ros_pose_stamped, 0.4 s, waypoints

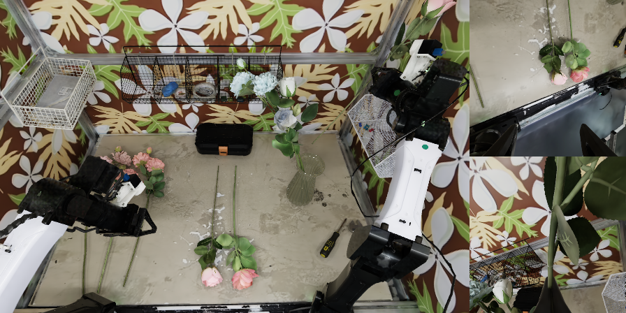R 480 -426 510, 98 18 -9, 12 -88 -46, 1. L 174 169 270, 10 -45 -89, -18 -89 43, 63. Camera -97 -56 899, 62 -1 -78, -2 -100 0
right_pose: {position: {x: 0.4803, y: -0.4261, z: 0.5097}, orientation: {x: -0.731, y: 0.109, z: -0.637, w: 0.219}}
right_gripper: {position: 0.0005}
left_pose: {position: {x: 0.1739, y: 0.1694, z: 0.2699}, orientation: {x: 0.969, y: -0.076, z: 0.069, w: 0.226}}
left_gripper: {position: 0.0633}

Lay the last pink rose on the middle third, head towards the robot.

right_pose: {position: {x: 0.3732, y: -0.3167, z: 0.5285}, orientation: {x: -0.754, y: -0.150, z: -0.613, w: 0.183}}
right_gripper: {position: 0.0000}
left_pose: {position: {x: 0.1838, y: 0.1310, z: 0.2980}, orientation: {x: 0.958, y: -0.071, z: 0.044, w: 0.273}}
left_gripper: {position: 0.0644}
